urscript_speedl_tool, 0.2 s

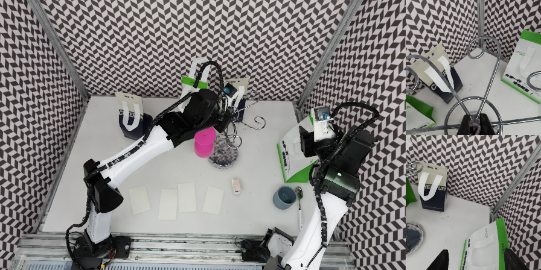R 344 574 416, -2 35 94, 95 -27 12, 52. L 107 616 512, 66 42 63, 67 5 -74, 12. Camera 970, 2 83 55, 100 -3 0

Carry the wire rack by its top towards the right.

speedl(in_tool([0.000, 0.000, 0.000, 0.00, 0.00, 0.00]), a=5) # right
rq_move(112) # right
speedl(in_tool([0.001, -0.002, -0.002, 0.00, -0.02, 0.03]), a=5) # left
rq_move(255) # left
